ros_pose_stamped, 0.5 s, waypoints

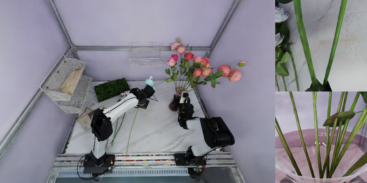R 420 -289 166, 100 -6 -5, -6 -100 -3, 68. L 344 23 172, 42 -2 -91, -39 -91 -16, 10. Camera -119 58 888, 63 -1 -78, -1 -100 1
right_pose: {position: {x: 0.4200, y: -0.2892, z: 0.1664}, orientation: {x: 0.724, y: -0.032, z: 0.689, w: 0.010}}
right_gripper: {position: 0.0676}
left_pose: {position: {x: 0.3442, y: 0.0230, z: 0.1715}, orientation: {x: -0.953, y: 0.213, z: -0.211, w: 0.039}}
left_gripper: {position: 0.0101}

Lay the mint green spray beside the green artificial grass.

right_pose: {position: {x: 0.4197, y: -0.2780, z: 0.1574}, orientation: {x: 0.712, y: -0.002, z: 0.702, w: 0.001}}
right_gripper: {position: 0.0270}
left_pose: {position: {x: 0.4418, y: 0.0631, z: 0.0660}, orientation: {x: -0.980, y: 0.135, z: -0.137, w: 0.047}}
left_gripper: {position: 0.0000}
